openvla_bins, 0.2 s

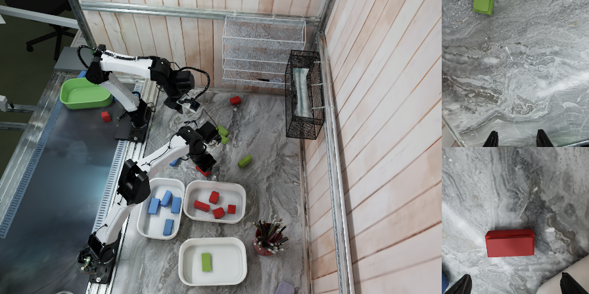R -76 67 1293, 13 41 90, 70 61 -37, 78. L -167 -169 1358, 23 48 85, -54 79 -30, 34. Camera 1233, 0 -51 -86

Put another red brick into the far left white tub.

128 131 133 125 125 127 214 129 125 130 128 128 128 88
